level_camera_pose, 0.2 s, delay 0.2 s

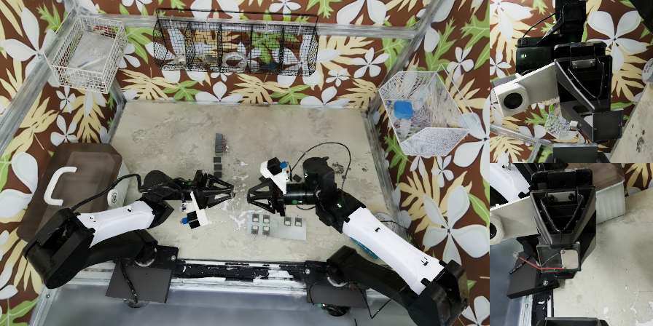R 32 666 304, -96 26 7, 15 33 93, 28. L -29 653 312, 98 -17 -9, 14 95 -28, 22. Camera 926, 1 85 52, 100 -2 0
R508666326404526507515533593028 L493663328598483491514595472022

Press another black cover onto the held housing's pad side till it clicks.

R508660327402519510515526595015 L493663328598483491514595472008
